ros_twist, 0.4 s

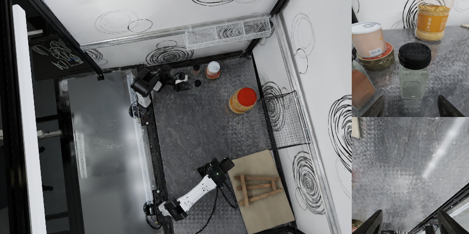R 299 -106 172, -8 19 -98, -93 -36 1, 69. L 303 411 64, 93 -25 -27, -25 -97 2, 68. Camera 139 -16 1537, 3 15 -99, 98 -18 0

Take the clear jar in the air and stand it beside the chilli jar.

right_twist: {linear: {x: 0.000, y: 0.000, z: 0.000}, angular: {x: 0.00, y: 0.00, z: 0.00}}
right_gripper: {position: 0.070}
left_twist: {linear: {x: 0.000, y: 0.001, z: 0.002}, angular: {x: 0.01, y: 0.00, z: 0.00}}
left_gripper: {position: 0.068}
